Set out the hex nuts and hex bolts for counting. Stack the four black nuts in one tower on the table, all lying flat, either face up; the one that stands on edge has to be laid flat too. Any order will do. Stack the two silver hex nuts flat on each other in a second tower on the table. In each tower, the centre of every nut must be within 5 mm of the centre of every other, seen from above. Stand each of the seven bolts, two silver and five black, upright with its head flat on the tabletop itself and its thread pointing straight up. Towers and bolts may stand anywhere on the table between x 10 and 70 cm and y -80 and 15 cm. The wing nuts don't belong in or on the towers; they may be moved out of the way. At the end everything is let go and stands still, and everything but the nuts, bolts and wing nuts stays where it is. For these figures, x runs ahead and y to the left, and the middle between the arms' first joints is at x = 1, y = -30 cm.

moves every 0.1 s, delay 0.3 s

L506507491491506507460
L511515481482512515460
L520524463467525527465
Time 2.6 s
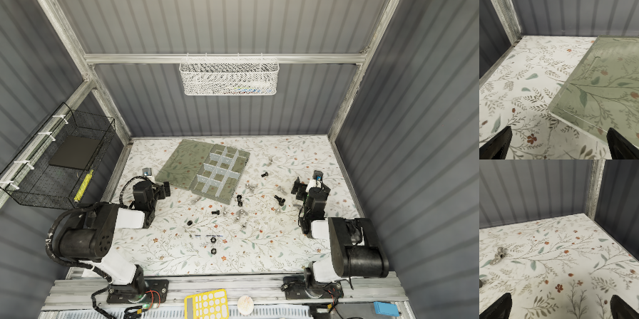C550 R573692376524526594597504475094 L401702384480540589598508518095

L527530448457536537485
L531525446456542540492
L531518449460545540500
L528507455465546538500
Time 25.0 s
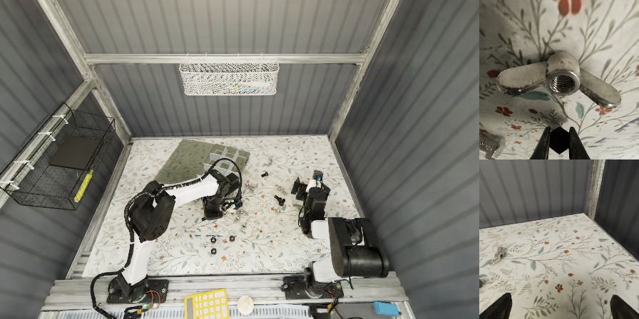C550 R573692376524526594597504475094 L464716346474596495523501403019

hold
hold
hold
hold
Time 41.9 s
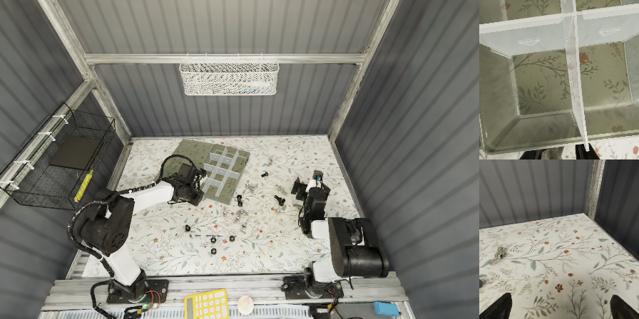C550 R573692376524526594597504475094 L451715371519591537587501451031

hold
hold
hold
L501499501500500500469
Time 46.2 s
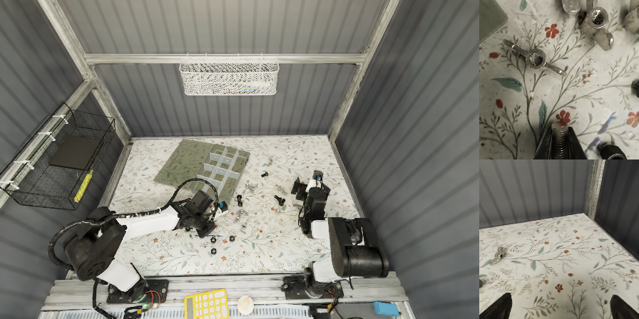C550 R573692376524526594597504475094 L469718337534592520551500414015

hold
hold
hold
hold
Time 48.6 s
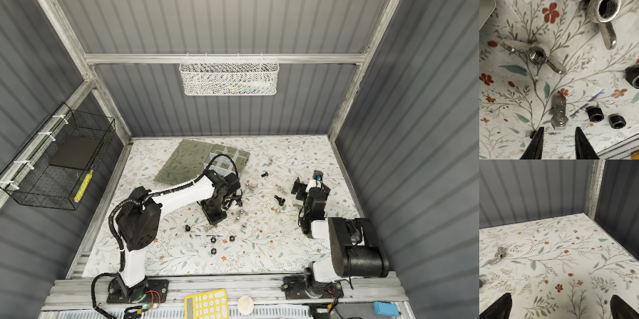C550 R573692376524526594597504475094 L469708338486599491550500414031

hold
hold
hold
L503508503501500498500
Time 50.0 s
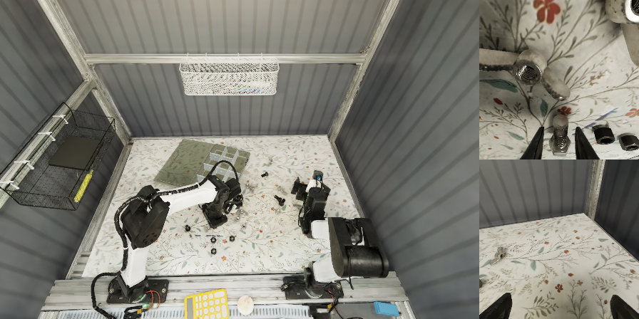C550 R573692376524526594597504475094 L469715338484598491550500414031

L499506499
L498506498
L498506498
L498505498
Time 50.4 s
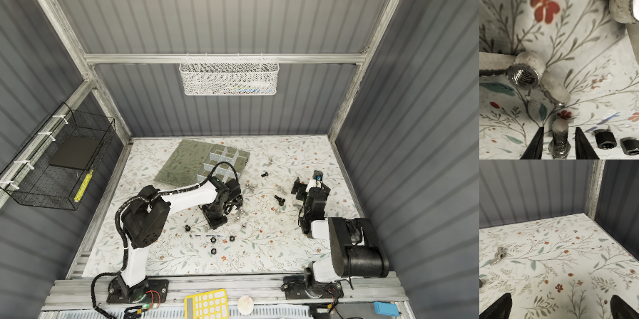C550 R573692376524526594597504475094 L469716338484598491550500414031

L500502500
hold
hold
hold
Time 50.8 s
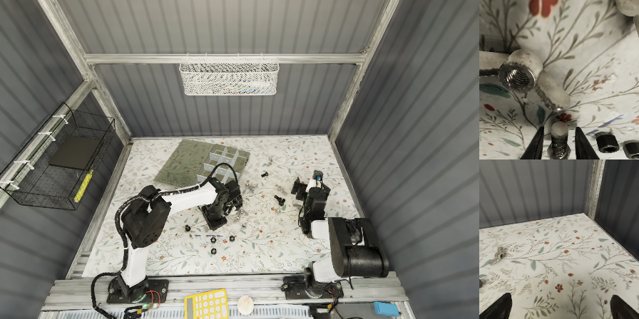C550 R573692376524526594597504475094 L469718337484598491550500414031

hold
L500500500499500500470
L500500500499500501470
L500500500499500500487
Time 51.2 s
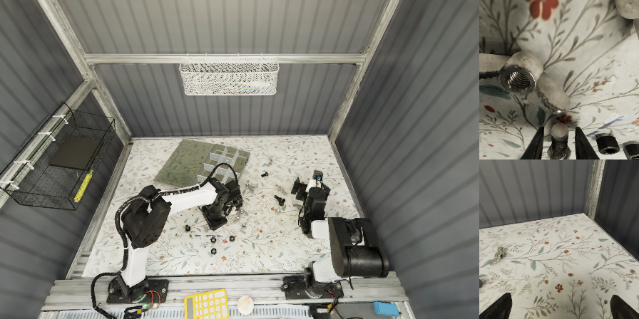C550 R573692376524526594597504475094 L469718337484598491550500414031

L500500500499500500486
L500500500499500500486
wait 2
L499487500
L498475499499500501490
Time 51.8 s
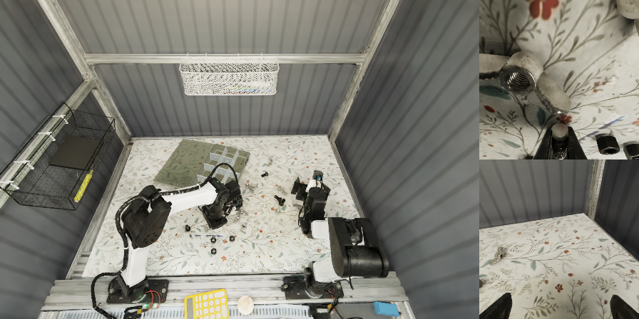C550 R573692376524526594597504475094 L469718337484598491550500414015

L520463506513499491490
L542456513528499481490
L562447511538499469490
L576438511544500460490
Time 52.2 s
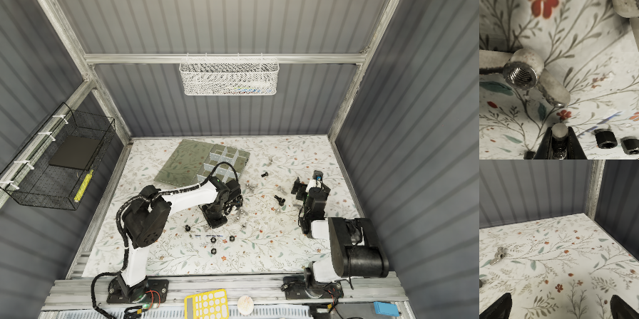C550 R573692376524526594597504475094 L469716338484598491551500414015

L577436510542499455490
L575435510540497453490
L572432508536496450490
L571426506534496447490
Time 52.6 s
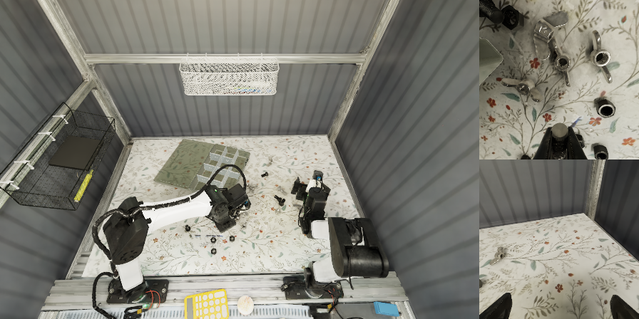C550 R573692376524526594597504475094 L482706336503599516548512413015

L568422504530496443490
L566418502527497441490
L559421501524497441490
L554423499521497441490
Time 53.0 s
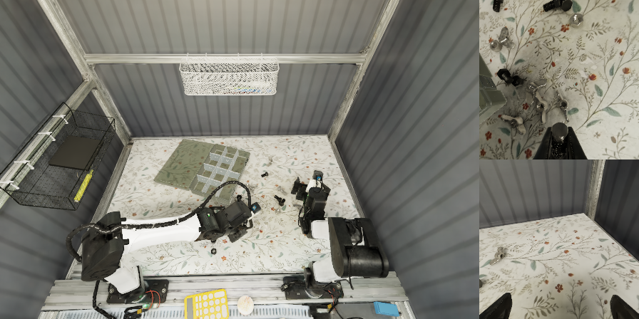C550 R573692376524526594597504475094 L501696332540580544552520417015

L546435499518498443490
L540448497514498446490
L530472497511499455490
L524486496509499461490
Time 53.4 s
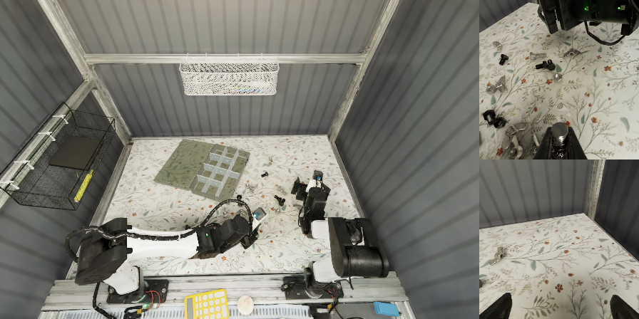C550 R573692376524526594597504475094 L516689329567550555558512419015

L514501498506499473490
L507510499504499484490
L503503500503499488490
L503497501503499490490
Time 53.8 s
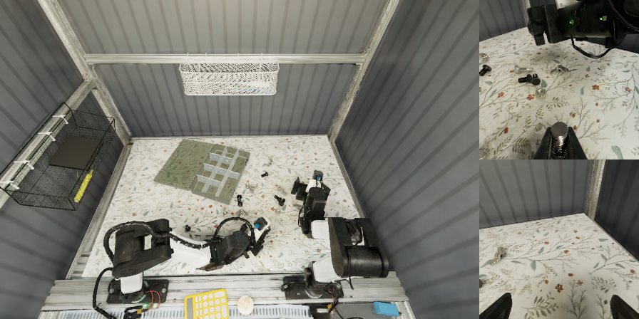C550 R573692376524526594597504475094 L524700326576531557559503419015

L503494500502499491490
L501500500501500495490
L500499499501500496490
hold
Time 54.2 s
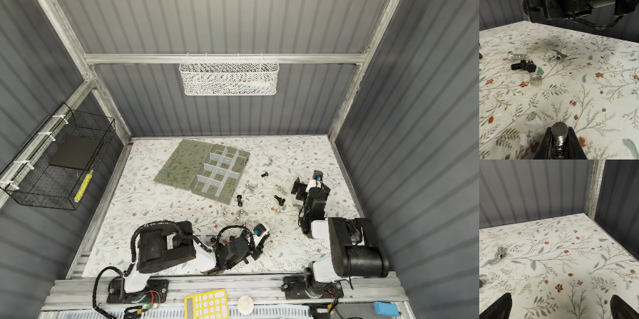C550 R573692376524526594597504475094 L524709326577529557559502420015

hold
L499499498
L499499498
L499499498
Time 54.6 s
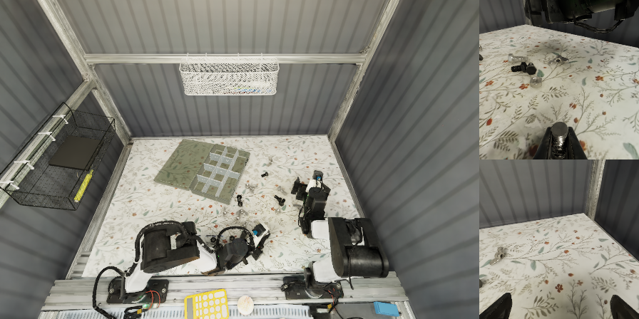C550 R573692376524526594597504475094 L524709327577526558560501420015

L499500498
L499499498
hold
hold
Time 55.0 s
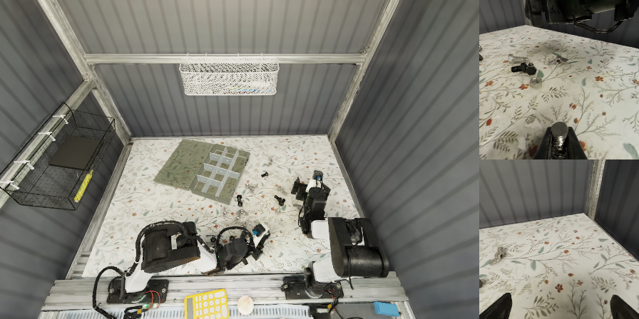C550 R573692376524526594597504475094 L524709327577526558560501420015

hold
hold
L500500500500500500524
L500500500500500500524
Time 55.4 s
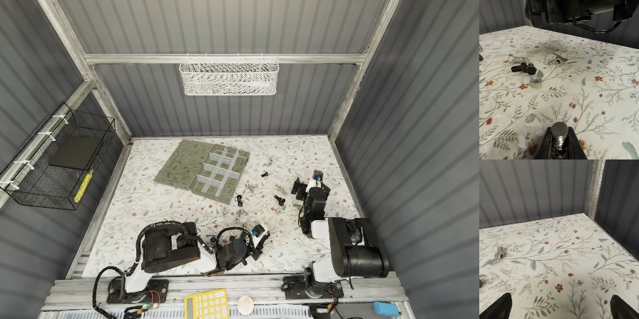C550 R573692376524526594597504475094 L524709326578525558560500420015

L500499500500500500519
L503493502
L504489502501500496500
L504489502501500496500
L504489502501500496500
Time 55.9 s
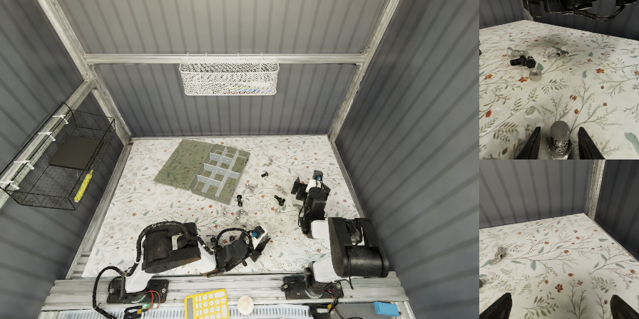C550 R573692376524526594597504475094 L523712326577529557559502420037

L504489502501500496500
L503480502500500498500
L502470502500500500500
L478491493492501518500
L454516485484502536500
L434530479478502545500
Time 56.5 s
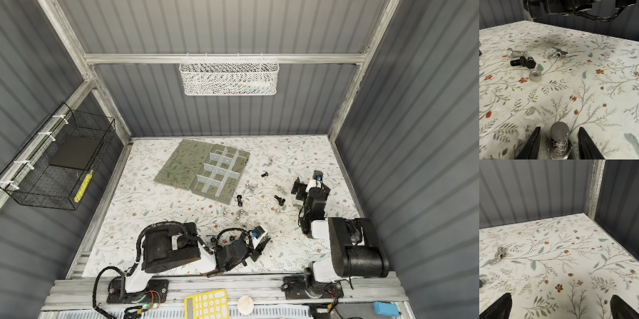C550 R573692376524526594597504475094 L523711326577529557559502420037

L420542475475502550500
L413540474474500550500
L412531474473498547500
L415517473472497544500
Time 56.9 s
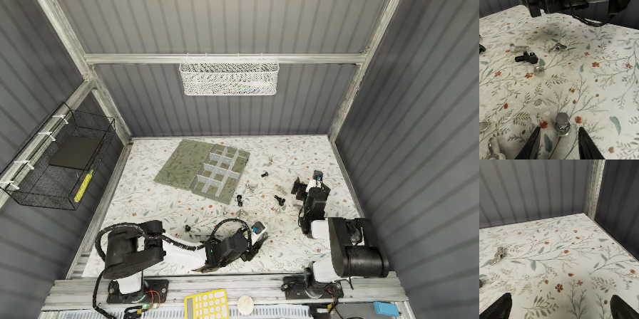C550 R573692376524526594597504475094 L516704322571549551556505418037

L416506472471496541500
L415501471469494541500
L413499468467493542500
L417498469467491541500
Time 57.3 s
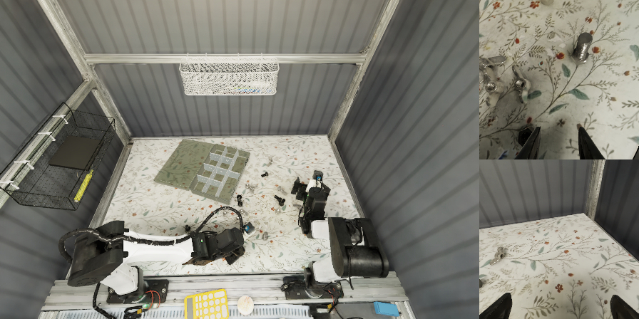C550 R573692376524526594597504475094 L498709317548579538555507417037

L421497471468490539500
L447506485477491527500
L472512497485493516500
L485510499491496509500
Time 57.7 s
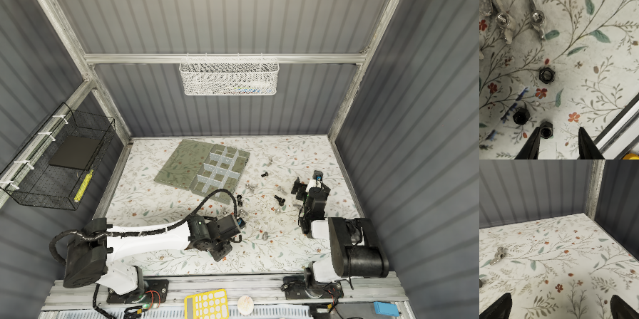C550 R573692376524526594597504475094 L480705313516598514559502419037

L489505497494498506500
L489501495496499505500
L488500495497499506500
L488500495497499506500
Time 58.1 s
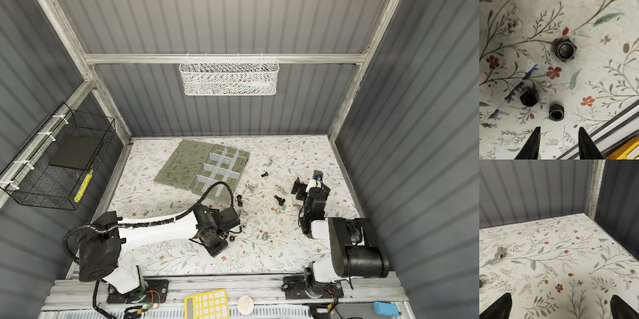C550 R573692376524526594597504475094 L474707313504600503564500423037

L487500495497499506500
L488501495497499506500
L489501496497499505500
L492501497498499504500
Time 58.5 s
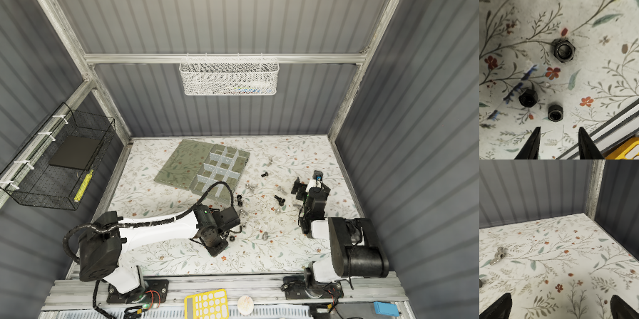C550 R573692376524526594597504475094 L474707313504600503564499424037

L495501499
L497501499
hold
hold
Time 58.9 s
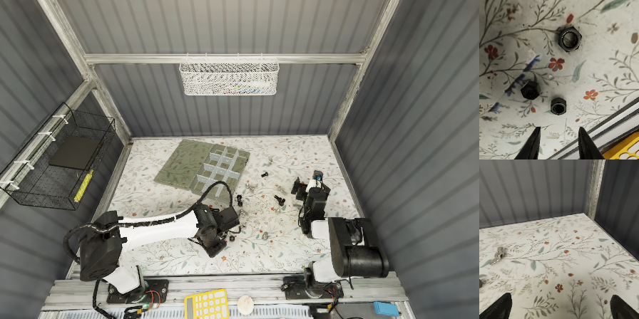C550 R573692376524526594597504475094 L472707312500600500565500424037

hold
L504508503501500498500
L508515504501500496500
L506522504501500497500
L502526501
L499524499500501500500
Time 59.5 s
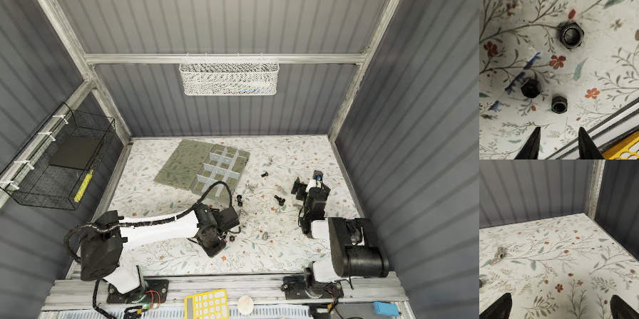C550 R573692376524526594597504475094 L472708312500600500565500424037

L499520498
L498516498500501500500
L496514497499501501500
L497510497
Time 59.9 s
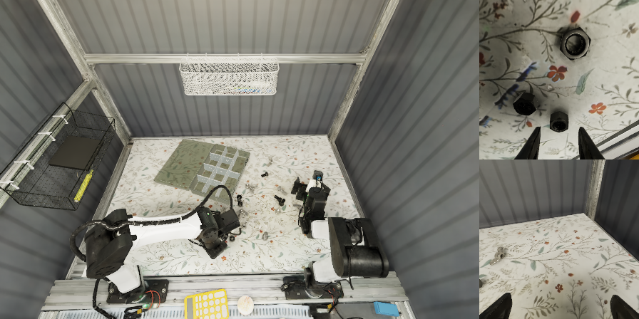C550 R573692376524526594597504475094 L472714313500600500566500425037

L497508498
L497506498
L497506498
L497506497
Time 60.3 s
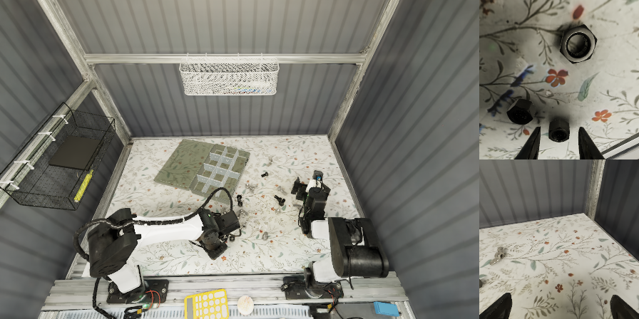C550 R573692376524526594597504475094 L472716313500600500566500425037

L497506497
L497505498
L499503499
hold
hold
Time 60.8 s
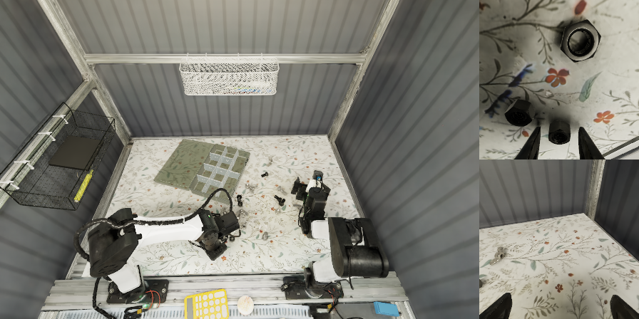C550 R573692376524526594597504475094 L472717312499600500566500425037

hold
hold
L499500499500500500463
L499500499500500500463
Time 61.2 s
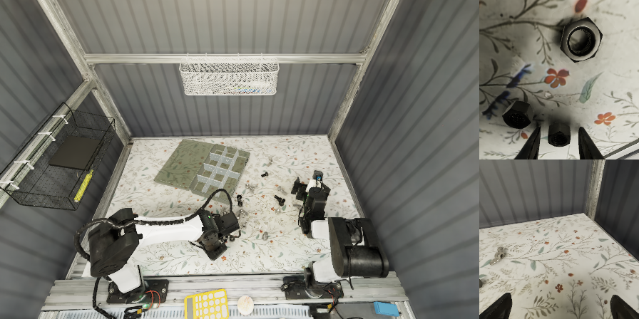C550 R573692376524526594597504475094 L472718312499600500566500425037

L499500499500500500481
L499500499500500500481
L499500499500500500481
hold
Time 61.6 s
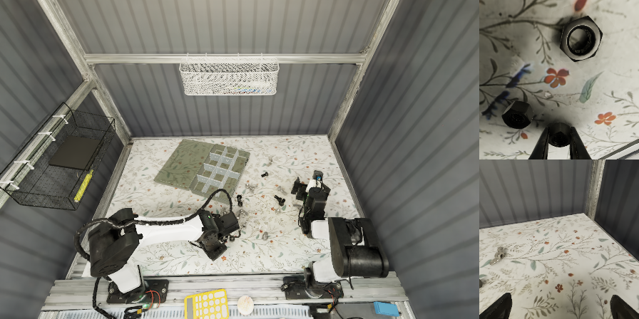C550 R573692376524526594597504475094 L472718312499600500565500424020

hold
L498489499
L497477498500500501490
L507471505499506502490
L519466514499512502490
L542473528501518498490
L550488535501521499490
L540502530500515500490
L531507523501508500490
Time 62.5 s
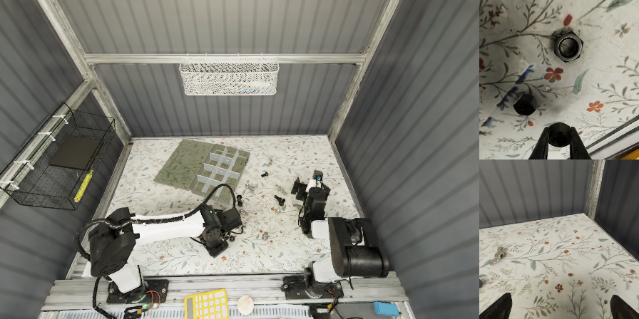C550 R573692376524526594597504475094 L475711314499600499561500420020

L516503513501503500490
L510498508
L507494506
L506493506
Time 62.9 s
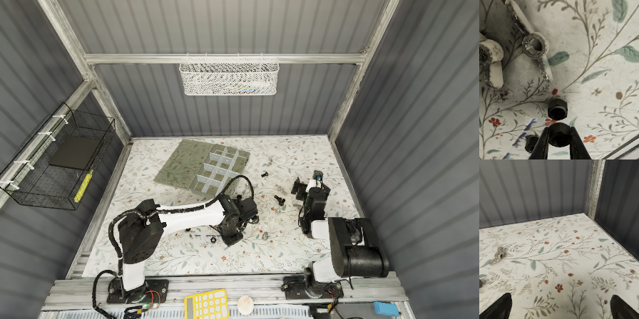C550 R573692376524526594597504475094 L487713322498600499550500413020

L506493506
L506493506
L505495505
L502498503
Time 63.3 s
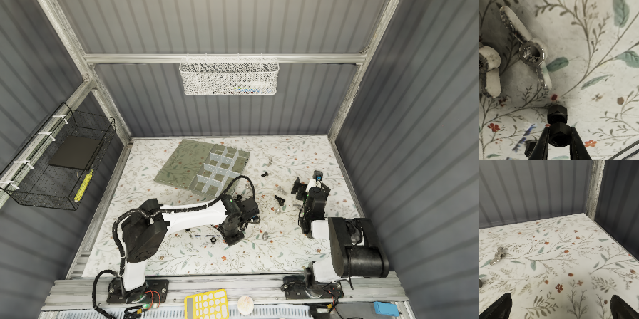C550 R573692376524526594597504475094 L488714323498600499549500413020

hold
hold
hold
hold
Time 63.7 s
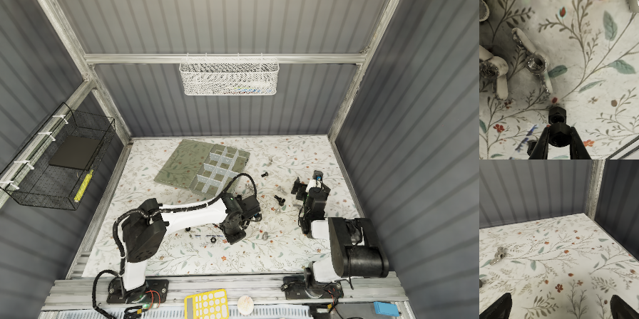C550 R573692376524526594597504475094 L490712324500600500549500413020

hold
L501503501
L502506502500500499490
L501508502
L500509501
L499507500
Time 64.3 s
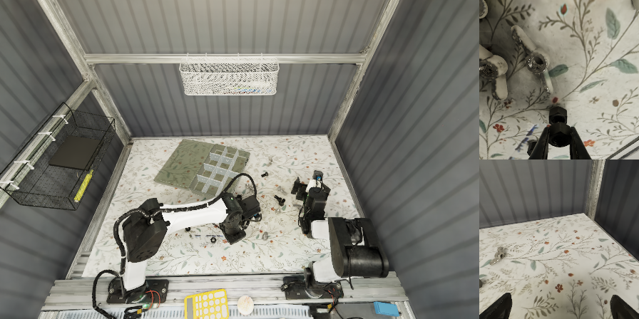C550 R573692376524526594597504475094 L490712324499600500549500413020

L498507498
L498506498
L498505498
L497505497
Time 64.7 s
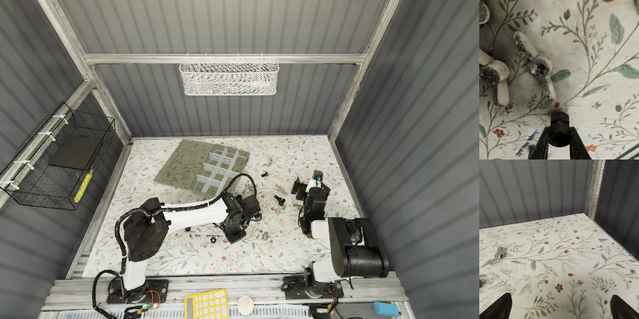C550 R573692376524526594597504475094 L490713325500600500549500413020

L497505497
L498504498
hold
hold
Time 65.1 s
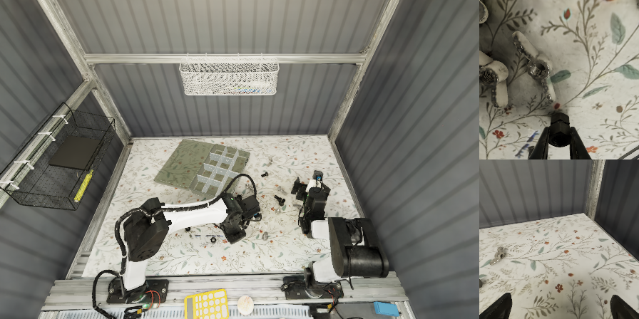C550 R573692376524526594597504475094 L490714325500600500549500413020

hold
hold
hold
L499499499500500501519
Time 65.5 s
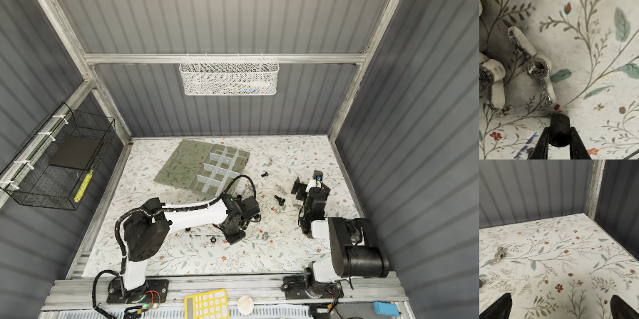C550 R573692376524526594597504475094 L490715324500600500549500413020

L499499499500500501519
L499499499500500501516
L499499499
hold
hold
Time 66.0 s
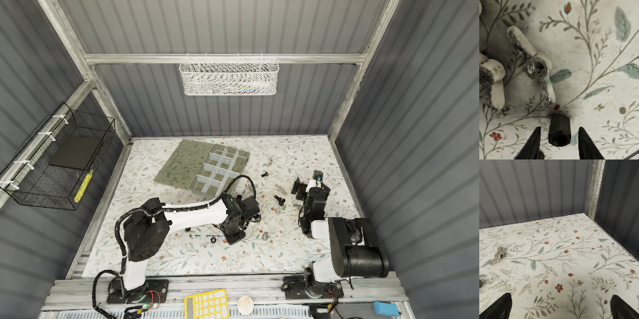C550 R573692376524526594597504475094 L489715324500600500549500413037

hold
hold
L501489500
L502479501
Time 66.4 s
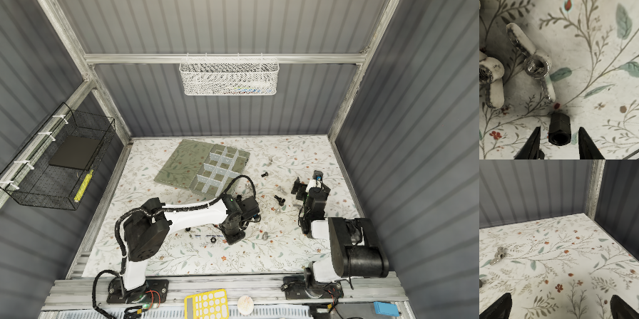C550 R573692376524526594597504475094 L489715324499600500549500413038

L492472500500490499500
L481468500501480498500
L463474498501469497500
L450481498501460497500
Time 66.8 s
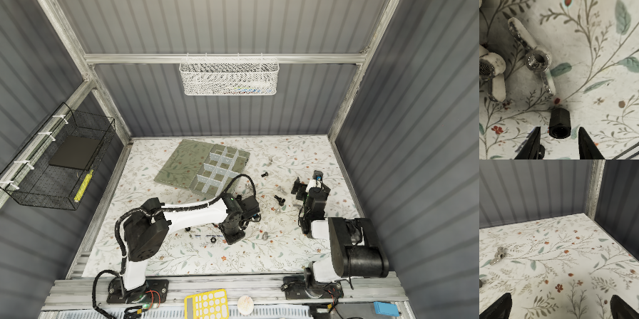C550 R573692376524526594597504475094 L489713324498600499549500413038

L453495497500469499500
L464505497500480500500
L483506498500490499500
L494503500501495498500
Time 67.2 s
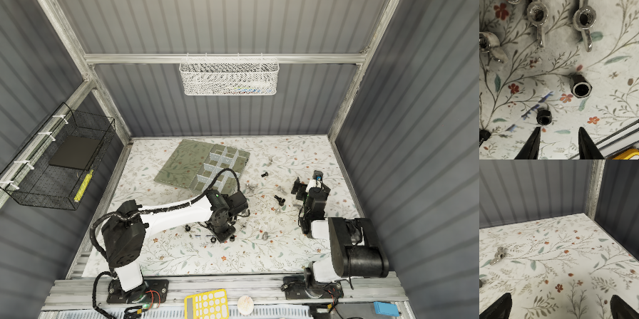C550 R573692376524526594597504475094 L477706323499600499570500429038

L502498503502496497500
L503496504502497496500
L502496503502497497500
L502496503502498497500
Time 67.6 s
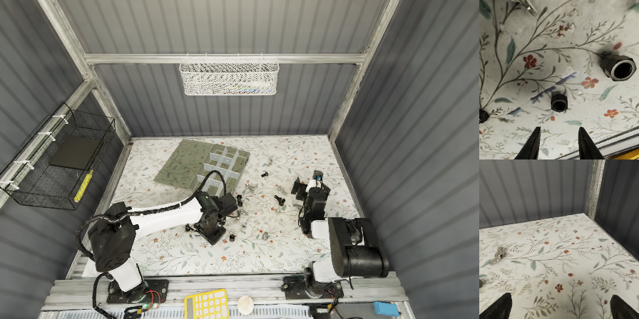C550 R573692376524526594597504475094 L470708322497600498577501436038

L501497502502498498500
hold
hold
hold
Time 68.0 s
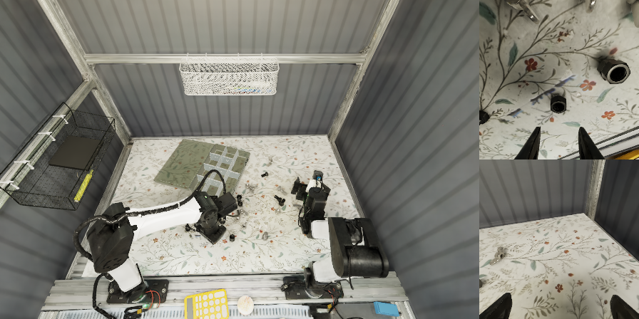C550 R573692376524526594597504475094 L471708322499600499578500438038

hold
hold
L502508503501499499500
L506516505502498497500
